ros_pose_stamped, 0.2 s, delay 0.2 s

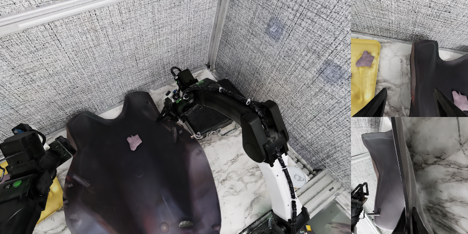R 515 -141 111, 18 80 -57, -39 -47 -79, 8. L 549 204 191, 74 -4 -67, 10 -98 17, 65. Camera 152 -2 752, 46 -27 -85, -51 -86 -1
right_pose: {position: {x: 0.5146, y: -0.1407, z: 0.1109}, orientation: {x: -0.857, y: 0.220, z: 0.013, w: 0.465}}
right_gripper: {position: 0.0076}
left_pose: {position: {x: 0.5487, y: 0.2041, z: 0.1915}, orientation: {x: 0.912, y: 0.078, z: 0.399, w: 0.058}}
left_gripper: {position: 0.0652}

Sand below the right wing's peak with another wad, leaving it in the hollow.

right_pose: {position: {x: 0.5148, y: -0.1407, z: 0.1108}, orientation: {x: -0.857, y: 0.220, z: 0.013, w: 0.465}}
right_gripper: {position: 0.0012}
left_pose: {position: {x: 0.5357, y: 0.2529, z: 0.1912}, orientation: {x: 0.911, y: 0.082, z: 0.403, w: 0.041}}
left_gripper: {position: 0.0657}
